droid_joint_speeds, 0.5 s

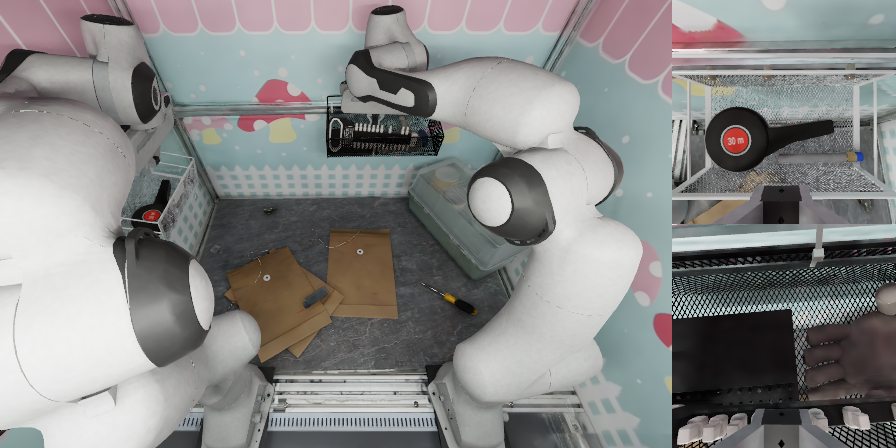R joints 10 17 12 -82 -8 106 73, 637 -80 437, 14 -2 -99, -8 -100 1, 0. L joints 30 -26 -11 -124 9 103 -26, 405 467 477, -1 24 -97, 100 -2 -1, 0. Camera -127 37 887, 63 0 -78, 0 -100 -1

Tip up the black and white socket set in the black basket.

[0.00, -0.05, 0.00, -0.07, 0.01, 0.02, 0.00, 1.00, 0.00, 0.00, 0.00, 0.00, 0.00, 0.00, 0.00, 1.00]
